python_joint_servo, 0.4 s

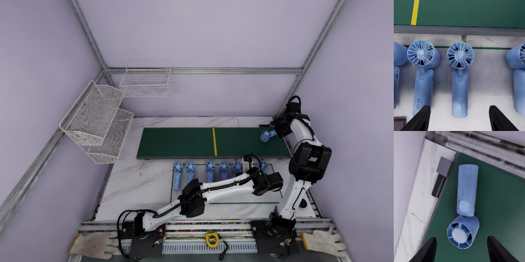R joints -16 118 105 -48 -3 51, 499 -428 144, 47 -8 -88, -81 -43 -39, 60. L joints -77 145 146 -80 -35 -75, 213 -182 124, 60 -2 -80, 0 -100 2, 64. Camera -118 64 894, 63 -1 -78, -1 -100 1
right.servo_j([-0.285, 2.067, 1.838, -0.841, -0.048, 0.897])
right.gripper.move(0.060)
left.servo_j([-1.341, 2.536, 2.541, -1.405, -0.616, -1.305])
left.gripper.move(0.064)

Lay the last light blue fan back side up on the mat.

right.servo_j([-0.298, 2.119, 1.880, -0.852, -0.035, 0.953])
left.servo_j([-1.345, 2.543, 2.564, -1.448, -0.616, -1.309])
left.gripper.move(0.063)
